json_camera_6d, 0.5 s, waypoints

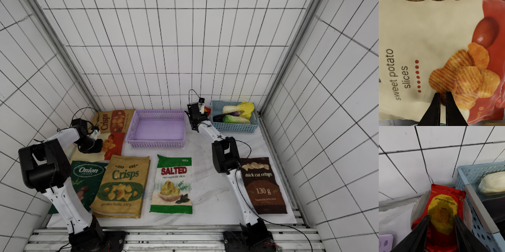R 79 -81 1027, 25 -31 92, 96 22 -19, 48. L -519 140 900, -2 45 89, 100 -8 6, 6. Camera 801, 0 -65 -76
{"right": {"position": [0.079, -0.081, 1.027], "rotation": [0.141, -0.927, -0.349, 0.957, 0.217, -0.191], "gripper": 0.048}, "left": {"position": [-0.519, 0.140, 0.900], "rotation": [-0.096, -0.890, 0.445, 0.995, -0.075, 0.065], "gripper": 0.006}}

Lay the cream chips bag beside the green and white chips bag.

{"right": {"position": [0.078, -0.102, 1.010], "rotation": [0.153, -0.902, -0.404, 0.957, 0.238, -0.168], "gripper": 0.048}, "left": {"position": [-0.518, 0.113, 0.879], "rotation": [-0.103, -0.909, 0.404, 0.994, -0.084, 0.064], "gripper": 0.003}}
